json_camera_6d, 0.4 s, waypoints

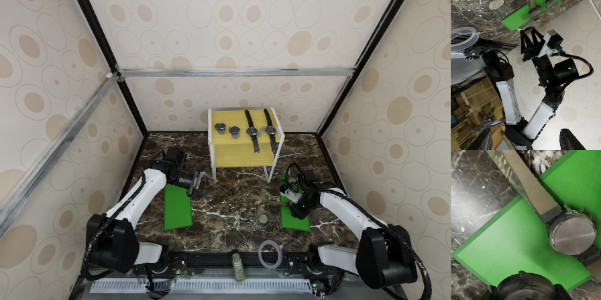R 320 276 830, -6 57 82, 74 -53 42, 44. L -48 146 707, 91 32 24, 29 -94 15, 55. Camera 876, 1 -64 -77
{"right": {"position": [0.320, 0.276, 0.830], "rotation": [-0.672, -0.629, 0.391, 0.739, -0.528, 0.419], "gripper": 0.044}, "left": {"position": [-0.048, 0.146, 0.707], "rotation": [-0.280, 0.069, 0.957, 0.290, -0.945, 0.153], "gripper": 0.055}}

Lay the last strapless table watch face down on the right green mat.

{"right": {"position": [0.326, 0.303, 0.832], "rotation": [-0.658, -0.574, 0.488, 0.753, -0.509, 0.418], "gripper": 0.038}, "left": {"position": [-0.050, 0.147, 0.705], "rotation": [-0.269, 0.100, 0.958, 0.279, -0.944, 0.177], "gripper": 0.054}}
